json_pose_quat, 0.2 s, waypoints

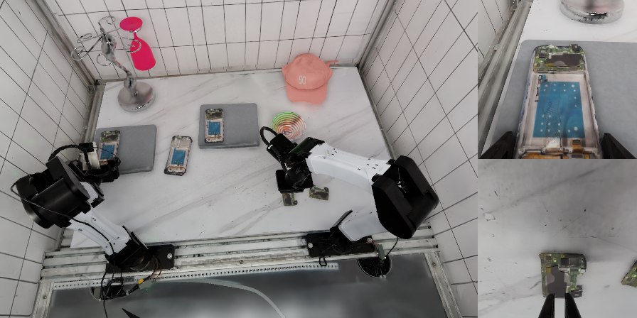R 174 -173 49, 2 0 -100, 1 -100 0, 7. L 341 456 31, 87 0 -49, 1 -100 2, 73. Camera -161 7 901, 47 -2 -88, -8 -100 -1
{"right": {"position": [0.174, -0.173, 0.049], "rotation": [0.001, 1.000, 0.007, 0.009], "gripper": 0.007}, "left": {"position": [0.341, 0.456, 0.031], "rotation": [0.005, 0.863, 0.007, 0.504], "gripper": 0.073}}

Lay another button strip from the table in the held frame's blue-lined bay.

{"right": {"position": [0.176, -0.176, 0.045], "rotation": [0.009, 1.000, 0.010, 0.005]}, "left": {"position": [0.343, 0.451, 0.030], "rotation": [0.015, 0.859, -0.002, 0.511], "gripper": 0.032}}
